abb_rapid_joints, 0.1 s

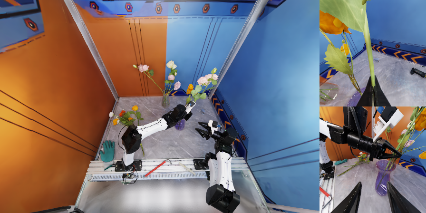R joints -27 30 19 8 -82 -1, 198 -219 252, 57 82 -1, 82 -57 1, 55. L joints -57 109 91 3 -6 7, 328 -183 283, 61 -76 -25, -80 -59 -15, 4. Camera -133 59 878, 64 -1 -77, -2 -100 -1
T_ROB_R: MoveAbsJ [-27.3,29.8,19.3,8.4,-82.3,-1.3], vmax, fine, tool0;
T_ROB_R: g_MoveTo 55.4;
T_ROB_L: MoveAbsJ [-57.0,108.7,90.7,2.9,-5.8,6.5], vmax, fine, tool0;
T_ROB_L: g_MoveTo 3.6;

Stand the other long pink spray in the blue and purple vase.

T_ROB_L: MoveAbsJ [-56.8,107.8,89.6,4.7,-5.5,6.3], vmax, fine, tool0;
T_ROB_L: g_MoveTo 0.0;
